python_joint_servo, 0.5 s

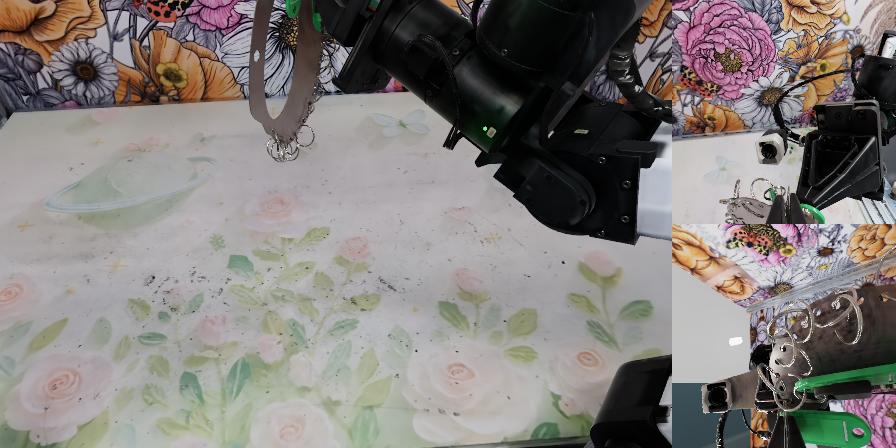R joints 46 60 40 36 2 113, 258 -43 393, 69 67 29, -8 47 -88, 1. L joints -27 96 106 -38 69 27, 282 -17 415, -14 -97 -19, -99 14 -1, 3. Camera -137 -39 512, 71 -3 -71, -6 -100 -2
right.servo_j([0.805, 1.048, 0.704, 0.629, 0.038, 1.966])
right.gripper.move(0.001)
left.servo_j([-0.476, 1.683, 1.844, -0.663, 1.196, 0.478])
left.gripper.move(0.003)

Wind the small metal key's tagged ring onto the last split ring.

right.servo_j([0.806, 1.042, 0.711, 0.635, 0.057, 1.966])
right.gripper.move(0.000)
left.servo_j([-0.473, 1.683, 1.844, -0.660, 1.205, 0.477])
left.gripper.move(0.000)
